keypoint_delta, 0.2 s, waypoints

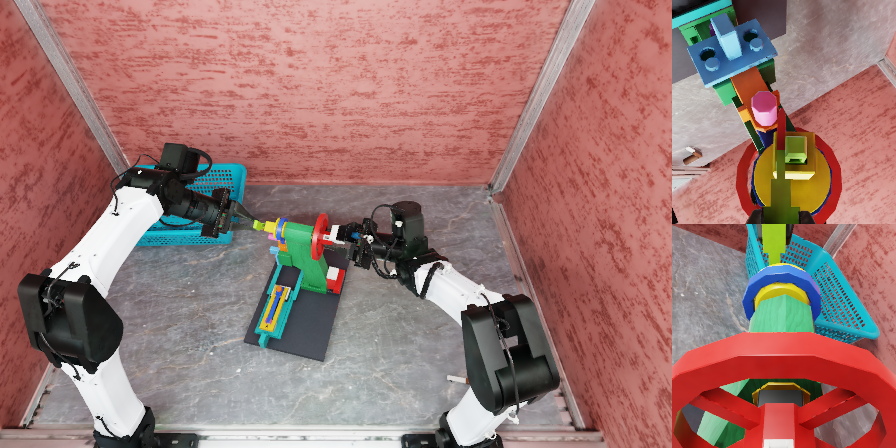R -4 671 502, -90 25 36, 20 -49 85, 28. L -179 642 520, 74 64 17, 21 -48 85, 16. Camera 882, 1 78 63, 100 -1 0

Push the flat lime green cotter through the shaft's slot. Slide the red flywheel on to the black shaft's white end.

R497499500501498507499503496 L499490494499502494502496504
